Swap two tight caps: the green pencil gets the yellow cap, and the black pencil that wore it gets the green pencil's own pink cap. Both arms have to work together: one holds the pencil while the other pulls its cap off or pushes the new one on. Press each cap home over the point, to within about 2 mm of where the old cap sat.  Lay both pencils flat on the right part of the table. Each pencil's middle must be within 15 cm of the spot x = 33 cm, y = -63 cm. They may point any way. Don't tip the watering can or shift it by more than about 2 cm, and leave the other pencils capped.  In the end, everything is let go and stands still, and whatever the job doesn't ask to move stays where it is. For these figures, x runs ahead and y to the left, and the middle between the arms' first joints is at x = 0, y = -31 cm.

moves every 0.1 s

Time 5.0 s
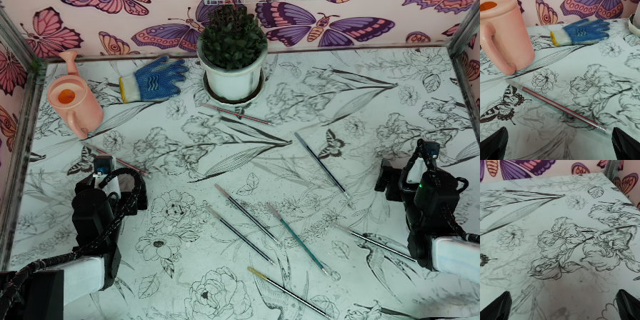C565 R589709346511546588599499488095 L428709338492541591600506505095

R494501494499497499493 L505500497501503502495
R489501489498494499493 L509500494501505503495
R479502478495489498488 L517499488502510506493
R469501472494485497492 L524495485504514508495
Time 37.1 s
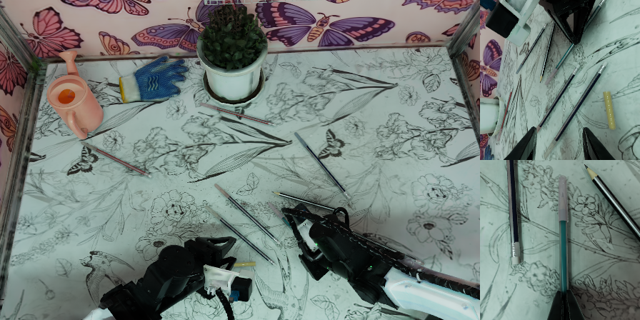C565 R530724304463582544576500565006 L493704295567552552503569427042

R500480499
R499471500
R497468501500495500494
R496471501500491500494
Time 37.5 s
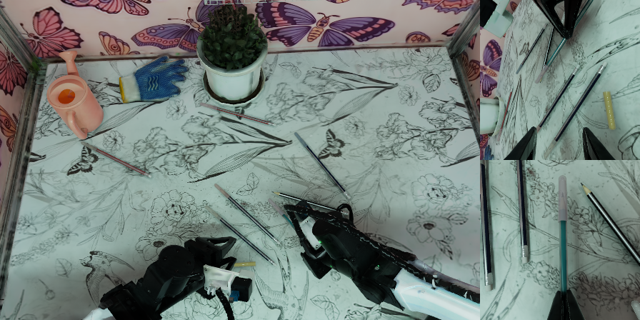C565 R530717304461581544575500566006 L493704295567552552503569427042

R497482497498483499494
R498489495498478498494
R495490495499474499494
R491488495500471500494
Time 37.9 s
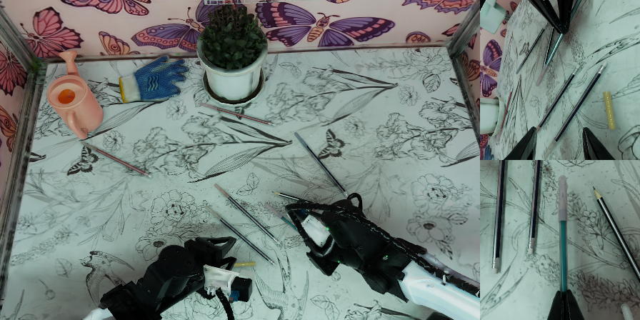C565 R531715303458583537565499576006 L493704295567552552503569427042

R489487495500470501494
R488487495500469501494
R489489493499469501494
R490490492499469501494
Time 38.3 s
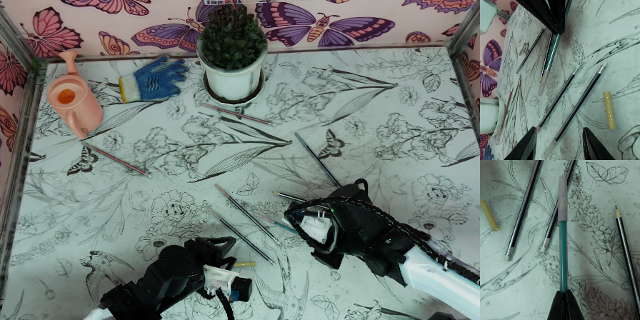C565 R529713303449583523539499592006 L493704295567552552503569427042

R491490491499469501494
R492490491499469502494
R492490490499469502494
R493490490498470502494
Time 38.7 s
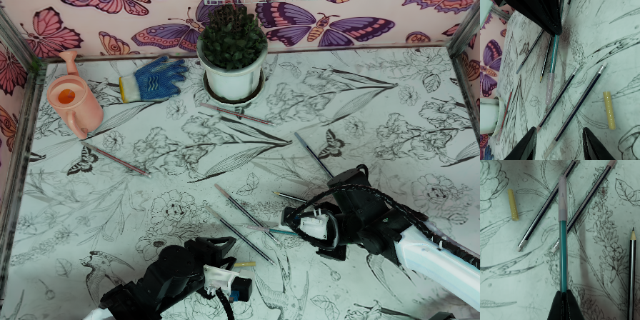C565 R527711303445583509513498599006 L493704295567552552503569427042

R494491489498474502494
R496492489497479502494
R497493489497486502494
R498494491497492502494
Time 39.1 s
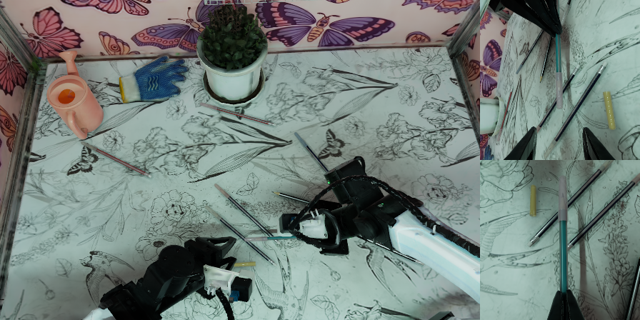C565 R527710301444583499495498600006 L493704295567552552503569427042

R498494493497495502494
R498494495497497502494
R498494496496498502494
R498494497497499502494
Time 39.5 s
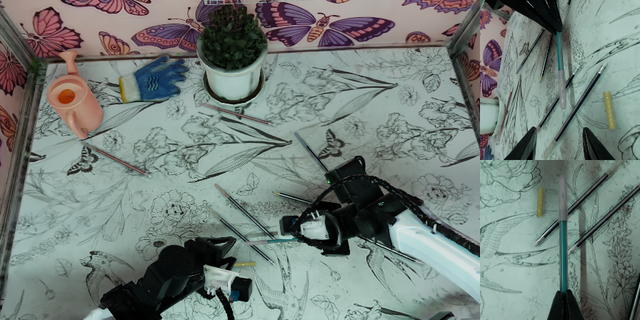C565 R527709300444583496491499600006 L493704295567552552503569427042

R499497498
R499499498
hold
hold
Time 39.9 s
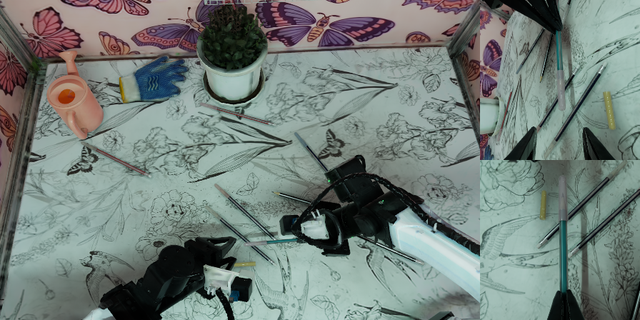C565 R526709300443582494490500600006 L493704295567552552503569427042

hold
hold
hold
L507499501500499500500
L514497501500498500500
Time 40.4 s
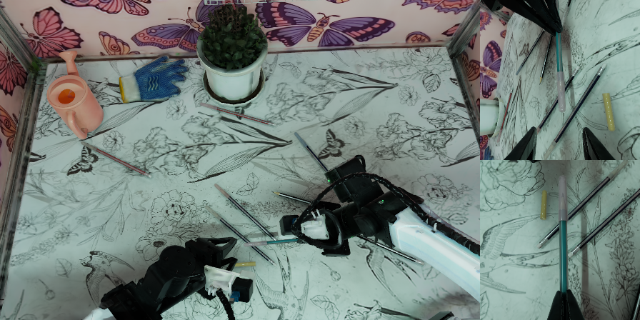C565 R526709299443582494490501600006 L493704295568552552503569427042

L521498503501497500500
L520499507501494500500
L517499510502493499500
L509497511502493499500
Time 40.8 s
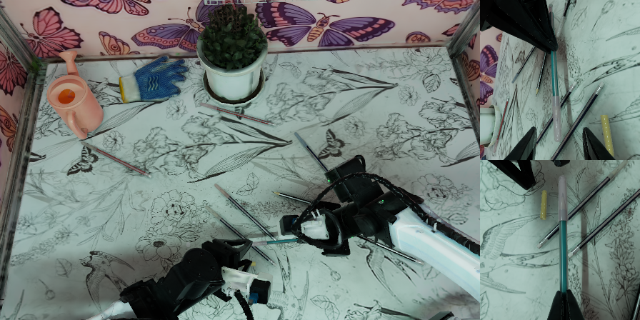C565 R526709299443582494490501600006 L501704294567554551501568426042

L506499511502494498500
L504503511502495499500
L504507510502497499500
L504506509502497499500
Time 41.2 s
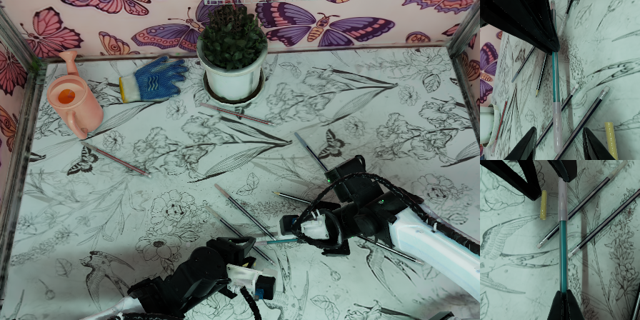C565 R526709300443582494490500600006 L503706296566554552503568426042

L504502508502497499500
L503502508502497499500
L504503508502498499500
L503504507
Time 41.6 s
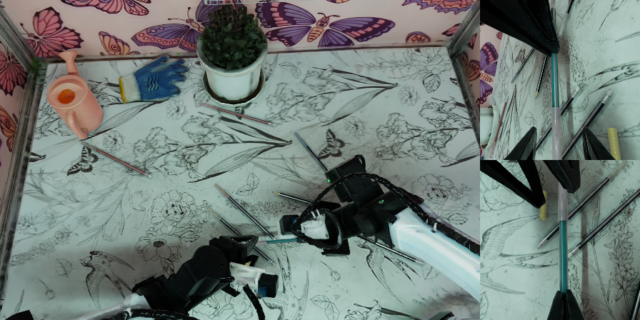C565 R526709300443582494490500600006 L504707297566553553504568427042

L502502506
L501499506502498499500
L500499506502498499500
L499500505
